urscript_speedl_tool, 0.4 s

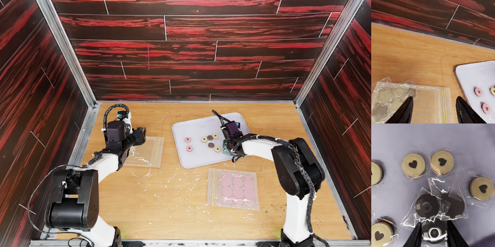R 217 881 550, 9 87 48, 98 -1 -17, 29. L -206 760 570, 21 49 85, 95 -31 -6, 53. Camera 899, 0 78 63, 100 0 0

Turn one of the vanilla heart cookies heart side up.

speedl(in_tool([0.026, 0.001, -0.047, 0.00, 0.01, 0.00]), a=5) # right
rq_move(181) # right
speedl(in_tool([0.000, 0.000, 0.000, 0.00, 0.00, 0.00]), a=5) # left
rq_move(102) # left
